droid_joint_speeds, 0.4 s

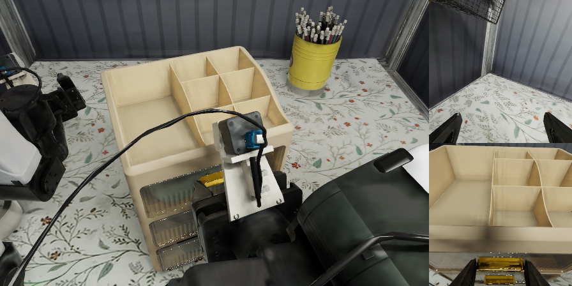R joints 103 86 61 -47 72 71, 89 9 209, 89 31 -32, 33 -94 1, 50. L joints -5 99 16 84 -29 -9, 380 354 150, 91 41 3, 40 -90 18, 88. Camera -133 30 497, 71 -3 -70, -4 -100 1

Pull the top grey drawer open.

[-0.28, -0.25, -0.37, 1.22, -0.30, -1.14, 0.56, 0.00, 0.00, 0.00, 0.00, 0.00, 0.00, 0.00]
